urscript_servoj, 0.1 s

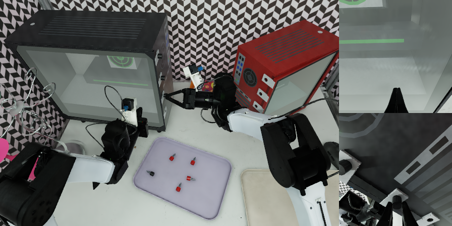R joints 22 136 96 42 -61 48, 494 63 195, 12 99 1, 68 -7 -73, 13. L joints -20 106 40 60 -11 -1, 470 169 151, 98 -16 -12, -16 -99 0, 0. Camera 2 -2 725, 62 9 -78, 5 -100 -8
servoj([0.3872, 2.3820, 1.6767, 0.7390, -1.0581, 0.8380]) # right
rq_move(218) # right
servoj([-0.3438, 1.8563, 0.7060, 1.0456, -0.1852, -0.0179]) # left
rq_move(255) # left

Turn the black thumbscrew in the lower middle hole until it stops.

servoj([0.3937, 2.3873, 1.6952, 0.7375, -1.0270, 1.5208]) # right
rq_move(235) # right
servoj([-0.3435, 1.8617, 0.7197, 1.0378, -0.1875, -0.0166]) # left
